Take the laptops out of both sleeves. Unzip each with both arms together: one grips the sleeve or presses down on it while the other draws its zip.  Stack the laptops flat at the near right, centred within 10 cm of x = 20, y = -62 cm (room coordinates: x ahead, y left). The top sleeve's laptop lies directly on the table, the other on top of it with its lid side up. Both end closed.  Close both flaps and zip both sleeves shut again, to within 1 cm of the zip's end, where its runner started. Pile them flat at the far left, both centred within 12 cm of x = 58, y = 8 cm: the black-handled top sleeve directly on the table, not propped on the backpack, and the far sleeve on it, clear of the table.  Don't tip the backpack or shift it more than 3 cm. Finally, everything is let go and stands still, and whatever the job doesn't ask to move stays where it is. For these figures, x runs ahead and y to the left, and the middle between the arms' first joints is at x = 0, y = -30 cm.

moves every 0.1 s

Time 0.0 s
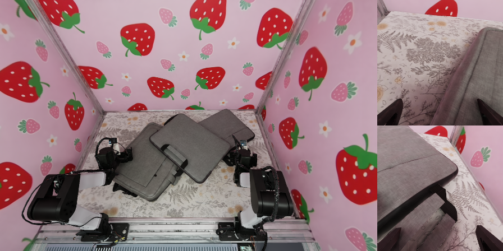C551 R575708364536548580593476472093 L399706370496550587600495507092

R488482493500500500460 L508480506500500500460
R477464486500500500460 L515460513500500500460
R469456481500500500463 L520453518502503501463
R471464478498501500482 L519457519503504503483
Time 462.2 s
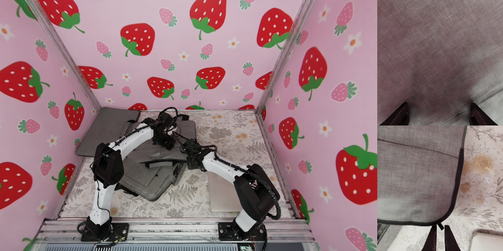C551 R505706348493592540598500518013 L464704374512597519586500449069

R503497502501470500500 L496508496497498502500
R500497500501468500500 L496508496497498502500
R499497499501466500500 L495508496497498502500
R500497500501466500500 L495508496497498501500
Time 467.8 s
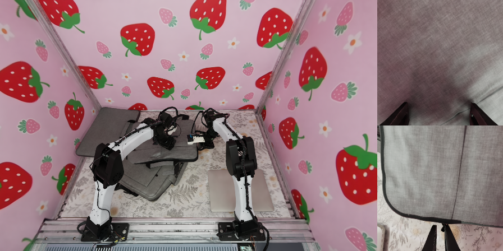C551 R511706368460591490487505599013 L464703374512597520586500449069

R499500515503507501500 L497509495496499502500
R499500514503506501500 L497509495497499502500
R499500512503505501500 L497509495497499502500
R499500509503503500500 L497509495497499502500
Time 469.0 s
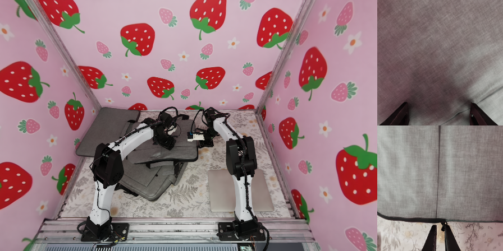C551 R511706372458591496494502600013 L464703374512597520586500449069

R499500498500499504514 L498495497497499501500
R498501498500499507500 L498480499498499500500
R496501496498498510496 L500467501499500499500
R496502490495498514490 L497469500507502494500
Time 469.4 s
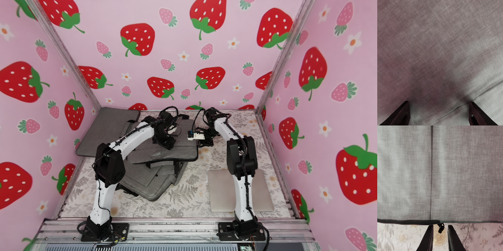C551 R510706375453588499495499600018 L464702373510598517586500449069

R494503490496497517495 L494472500515504489500
R493504488495497519500 L482475496521505485500
R492504488495497520500 L475469500526506481500
R493502488495497515500 L471470504526506481500
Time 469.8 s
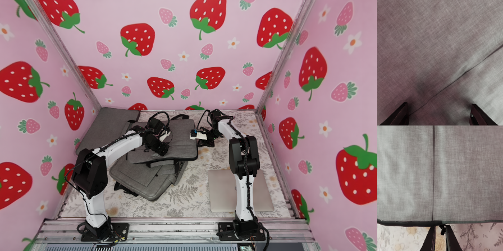C551 R509706375440580499496498600015 L455703366520595526584497447069

R494503487495497510500 L471471506526506482500
R494503487496497506500 L475471507525506484500
R495503487496497505500 L474472504523507486500
R497504487495497503500 L472473501522507488500
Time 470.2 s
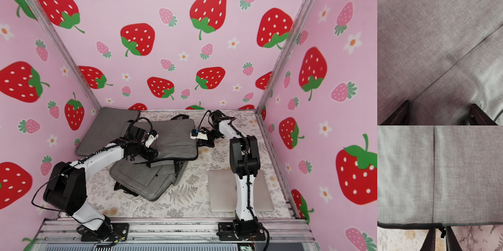C551 R508706375435576499495497600015 L443702362532586539583494444069

R498503487495497502500 L470474499521506489500
R498503487495498502500 L469475496520506490500
R499503488495498502500 L468475494519506491500
R500503490495499501500 L469476493518507492500
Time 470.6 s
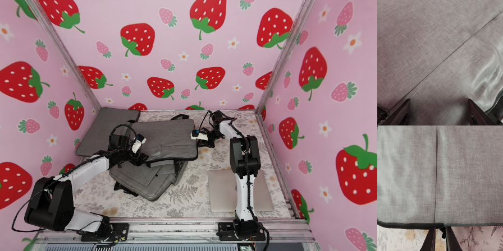C551 R508706375434575499494497600015 L431702358540578548582493443069

R500503491495499500500 L469477491517507493500
R500503491495500499500 L469477491517508493500
R500502492495500499500 L471478490517508494500
R501502493496500499500 L482479495515507496500
